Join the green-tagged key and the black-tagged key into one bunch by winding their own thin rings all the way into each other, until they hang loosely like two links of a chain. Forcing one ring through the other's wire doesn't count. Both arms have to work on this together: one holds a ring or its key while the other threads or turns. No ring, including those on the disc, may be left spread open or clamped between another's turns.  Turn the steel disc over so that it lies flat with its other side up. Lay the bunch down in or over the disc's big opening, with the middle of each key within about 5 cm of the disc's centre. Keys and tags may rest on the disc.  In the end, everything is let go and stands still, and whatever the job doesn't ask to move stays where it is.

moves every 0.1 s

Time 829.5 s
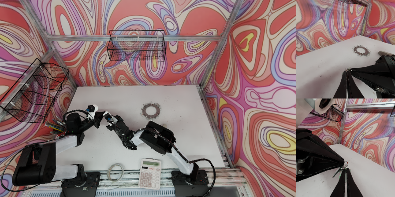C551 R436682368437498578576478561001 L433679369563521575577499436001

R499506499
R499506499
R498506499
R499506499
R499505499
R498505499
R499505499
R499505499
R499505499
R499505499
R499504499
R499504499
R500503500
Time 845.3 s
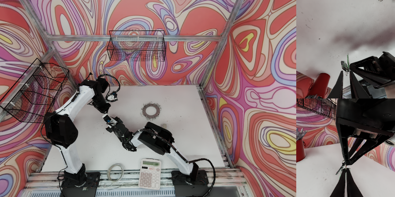C551 R434685366436498577575477562001 L433681369503600501577499436014

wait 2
L500500500500500499495
L500500500500500500495
L500500500500500500495
L500500500500500500495
L500500500500500500495
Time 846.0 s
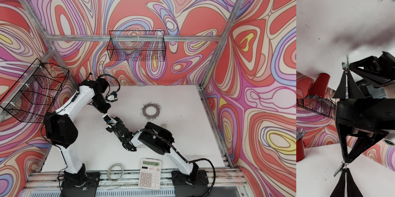C551 R434685366436498577575477562001 L433681368503600501577498436003

hold
hold
hold
hold
L500500501501500500506
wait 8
L500502500
L500502500
L500502500
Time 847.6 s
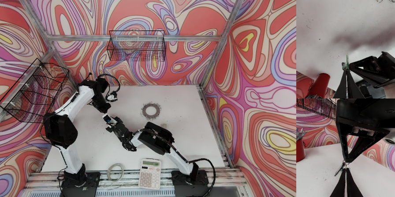C551 R434685366436498577575477562001 L433680369503600502577499436002

L500502500
hold
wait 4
L499501500505500495500
L499501499510500491500
L500499499515500486500
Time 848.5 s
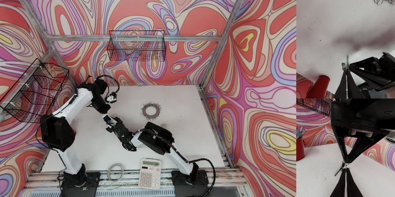C551 R434685366436500577574476562001 L433682368507599509577501437002

R501497500 L501496502517500484500
R501497500 L502496503518501482500
R502498501 L504497504518502482500
R502498501 L504497505519503482500
R502498502 L505497505519503482500
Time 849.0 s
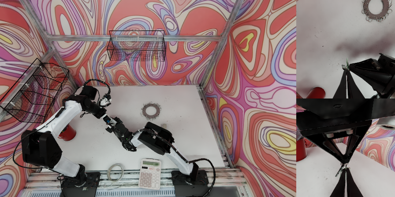C551 R434685366435499576574476563001 L432681367525592531578500438002

R502498502 L505497506520503482500
R502499502 L505496506520503482500
R502499501 L506495507514503487500
R502499501 L506495507509503491500
R502499501 L506496507504503495500
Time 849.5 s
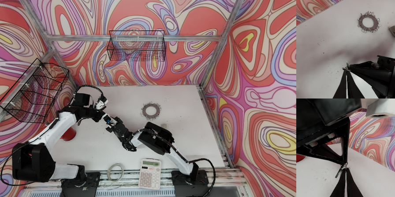C551 R434684366437498577576477561001 L432681367538580546578499438002

L504497505503503496500
R498501498 L503498504502502497500
R498502498 L502498504502502497500
R498502498 L502499503501502498500
R498502497 L502499503
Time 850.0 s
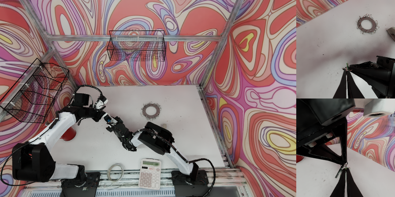C551 R435684367437497578576477560001 L433681368540579547578498437002

R498503497 L502500503
R498503498 L501500502
R498503498 L501500502
R498503498 L501500502
R498503497
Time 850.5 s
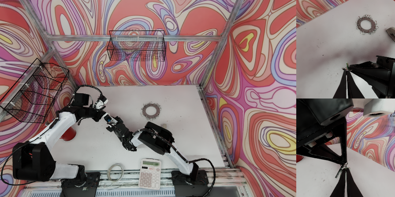C551 R435684367438498578576477560001 L433681368541578547577498436002

R498502498
R498502498
R498501499 L500498501
R498501499 L500498501
R498501499 L500498501
L500498501
L500498501
L500498501
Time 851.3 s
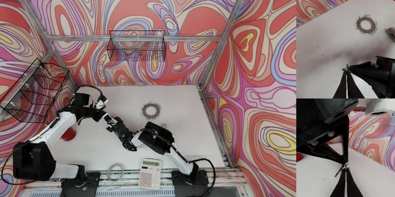C551 R435685367437498577575477561001 L433681368541578547577498436002

hold
hold
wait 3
R501500501499501500499 L499499500505499496500
R501499501498501501499 L499499500511500492500
R500500500497501502499 L499500499515500488500
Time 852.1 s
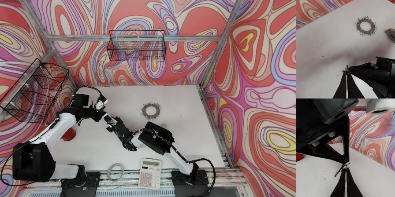C551 R435685367436499577575477562001 L433681368543575550577498436002

R500498500497500503499 L499498499518500486500
R500497499497500503499 L501495501519500484500
R500496499498500503499 L502493503520500484500
R500495499498500504499 L502492503521500483500
R500493499498500504499 L502490503522501484500
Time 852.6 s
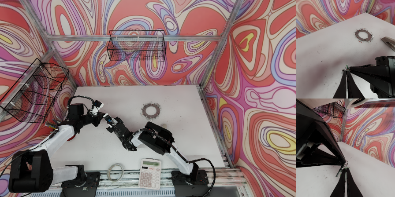C551 R435687367436502577575480563001 L432683367554556563577497437002

R499492499498500505499 L502489503522501484500
R499491498498500505499 L502487503523501484500
R499491498498500505499 L501487503523501484500
R498491498498500505499 L501487503523501484500
R498491497499500504499 L501487503518501488500
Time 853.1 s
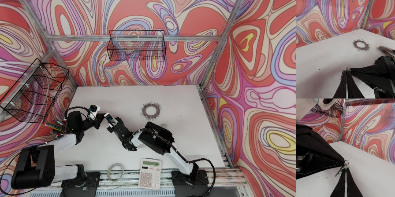C551 R435688367438503578577485562001 L433684368562531571576495436002

R498490497500499503499 L499485501514500493500
R497489497501499503499 L498484500510499497500
R497489497 L497489499507499498500
R497492497 L497492499505499499500
R497494496 L497494498505498499500
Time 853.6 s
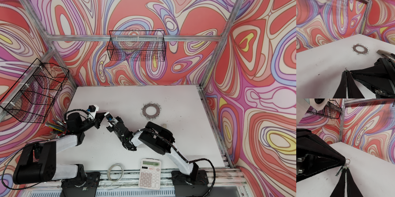C551 R436686367438502579578486561001 L433681369564524573576496435002

R497496496 L497496499504498500500
R497497497 L497497499503499500500
R498498498 L499497500
R498498498 L499497500
R499499498
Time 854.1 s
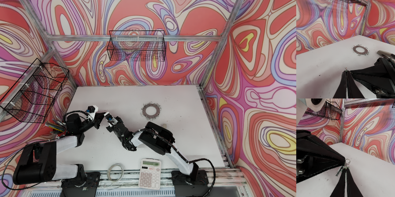C551 R435685367438501578578487562001 L433680368564521574576497435002

hold
R499501499
R499502499
R499502499
R499502499
R499502499
R499502499
R499502499
R499502499
R499502499
R499502499
hold
R499502499
hold
R499501500
R500501501
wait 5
R500501501
R500501502 L500501499
R500501502
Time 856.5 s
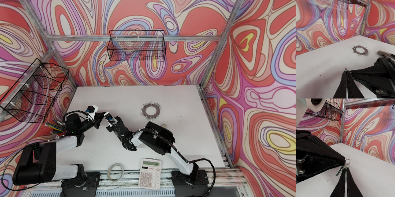C551 R435684367437500578577487562001 L433680368564520574576498435002

R500501502
hold
R501501502
R501501502
R501501502
R501501502
R501501502
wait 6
L501500499499500500514
L501501499499500500513
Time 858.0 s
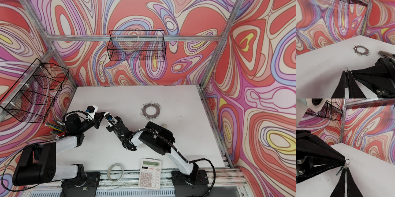C551 R434684367436500577576487563001 L432680368562521575577498437010

L502501499499501500509
R503501502 L503501498
R503501503 L503500498
R503501503 L503499498
R503501502 L503499499
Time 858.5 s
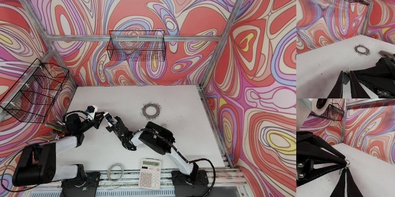C551 R434684366435500576576487564001 L432681368562522575578498437014

R502501502 L502499499
R502501502 L501498499495501504500
R502501501 L501497500489501509500
R501501501 L500495501484500514500
L499498502481500517500
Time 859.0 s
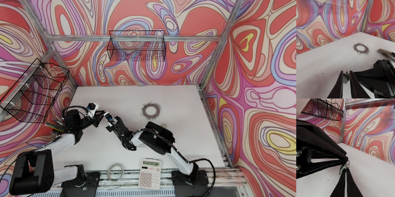C551 R434684367436500577576487563001 L433676369562531572576500435014

L497511498476498518500
L496520494473498519500
L495520493472497519500
L495519494473497519500
L494518494473497520500
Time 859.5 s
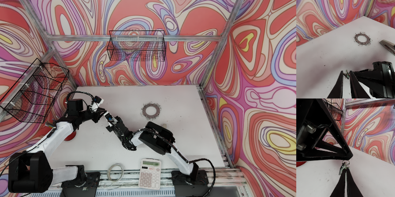C551 R435684367437500577577487563001 L434676370553559561576500435014

L494518493473497520500
L493516493473497520500
L492514492474497520500
L492514491474498521500
L492513490474498521500
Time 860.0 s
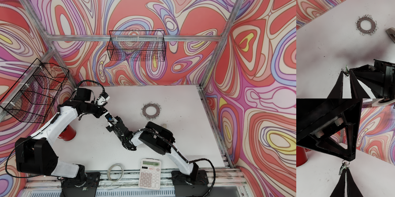C551 R435684367437500577577487563001 L434677371539581544576499435014

L492513490474498521500
L491512489475497521500
L490512488474497521500
L490510487474497521500
L489510486474497522500
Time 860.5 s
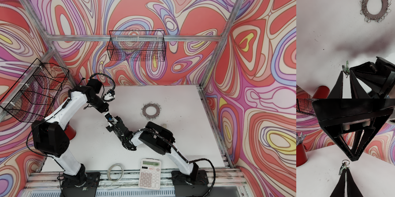C551 R435684367437500577577487563001 L435678372520596521575499434014

L489510484473496522500
L489509483479496517500
L488508482485496512500
L487506482489496509500
L489504487492497507500
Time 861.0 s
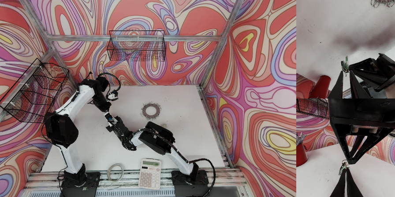C551 R435684367437500577577487563001 L435680371506600504576498435014

L492503491494497505500
L493503493495497504500
L495504495496498504500
L496504497497499503500
L498503499
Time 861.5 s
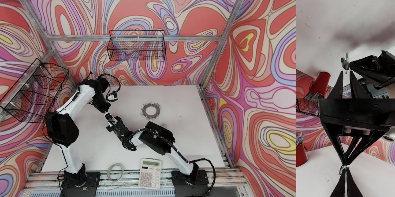C551 R434684367437500577577487563001 L433681368501600499577498436014

hold
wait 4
L503500502
L505501504
L504501504
L502502502
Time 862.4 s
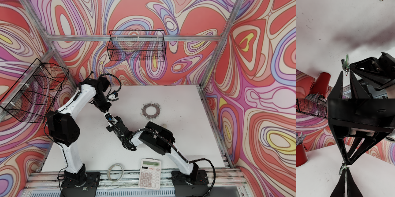C551 R434684367437500577577487563001 L433681370501600500577499436014

hold
hold
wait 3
L500501500500499499495
L500501500500499500495
L500501500500500500494
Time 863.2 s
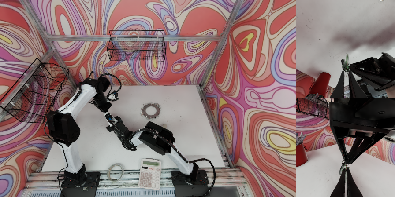C551 R434684367437500577577487563001 L433681370501600499577499436007

L501501499500500500495
L500501499500500500495
hold
hold
hold
L500501499499500500505
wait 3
R500500499 L500501499505500496500
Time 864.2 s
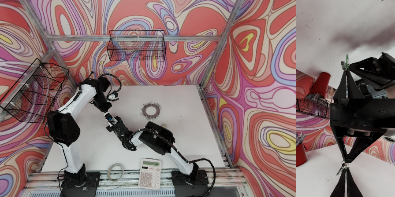C551 R434685367436501577576487563001 L433681370501600499577499437002

L500500499510500491500
R500498499 L500498499514500488500
R501491499501500503499 L502489502518501484500
R502489500501501504499 L505486505520502483500
R503491501501501503499 L506487507521503483500
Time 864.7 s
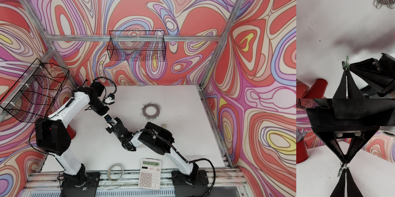C551 R434687366435503576575485564001 L432684367512598513579499438002

R503492501501501503499 L507487507521503483500
R503492501501501503499 L507488508521503482500
R503492500501501503499 L508488508522503482500
R503492500501501503499 L508488508522504482500
R503493500501501503499 L508487509523504483500
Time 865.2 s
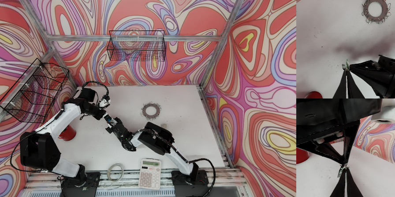C551 R433687366435503576575485564001 L431684367527591532580498439002

R503493500 L508487509522505483500
R502493500501501503499 L508487510518505487500
R501492500 L508486510513504491500
R501492500 L507486510510504495500
R499494499 L506487508508503497500
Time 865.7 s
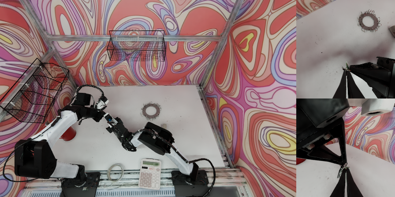C551 R435686366438502578577486562001 L433683368538582543578496438002

R498495498 L504489507507503498500
R498496498 L503490506507503498500
R498497498 L503491505506502498500
R497499498 L502492504505502499500
R497500497 L502493504503501499500
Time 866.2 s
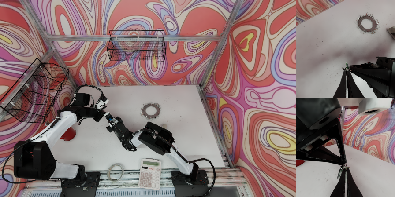C551 R435685367438499579578487561001 L433682368540579546577498437002

R497501497 L502495504
R497501497 L502495504
R497501497 L501495503
R497502497 L501495503
R497502497 L501496503
R497502497 L501496503
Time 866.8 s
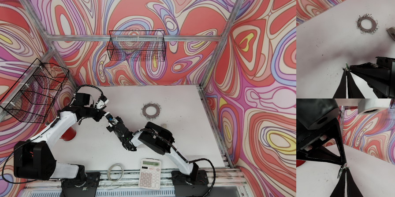C551 R435685367438499579578487561001 L433681368540579546577498437002

R497502497 L501496503
R497502497 L501496503
R497502497 L501496503
R497502497 L501497503
R497502497 L501497503
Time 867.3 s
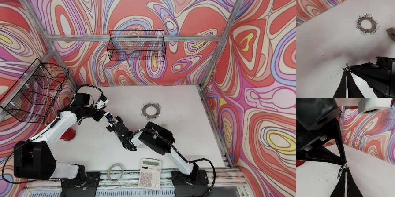C551 R435685367438500579578487561001 L433681368540579546577498436002

R497502497 L500497503
R498503497 L500497502
R498503497 L500497502
R498503497 L501498502
R498503497 L500498502
R498503498
R498502498
R498503498
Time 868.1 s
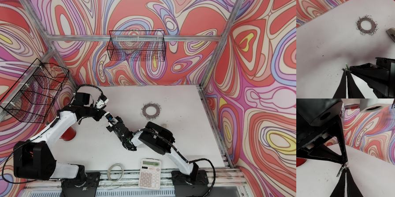C551 R435685367438500578577487562002 L433680369541578547577498436002

R499502498
R499502499
R499502499
R499502499 L500500500505500497500
R499502499 L499500500509500493500
R499502499 L500501500513500490500
L500500500515500488500
L501499501516501487500
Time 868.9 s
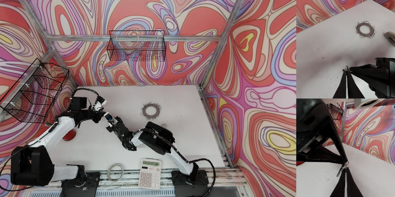C551 R435685367436501577576486563002 L433681368547570554577498436002

L502498502517501487500
L502498502517501487500
R502499501 L502497502517500487500
R501498501 L502496502513500491500
R501498500 L501497502509500494500
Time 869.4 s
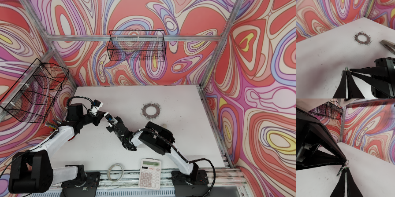C551 R435685367437501578577486562002 L433681368556553564577497436002

R500498500 L501497502505500497500
L500498501504500498500
L500499500503499499500
R498501498
R498502499
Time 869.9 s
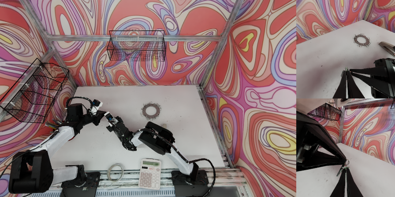C551 R435685367438500579578487561002 L433680369557550565576496436002

R498502498 L498502500
R498502498 L498502500
R498502498 L499502499
R498502498 L499502499
R498503498 L499502499
R498503498 L498502499
R498503498 L498503499506499498500
R498503498 L498503499509499495500
R498503498 L498503499512499492500
R498502498 L498502499513499491500
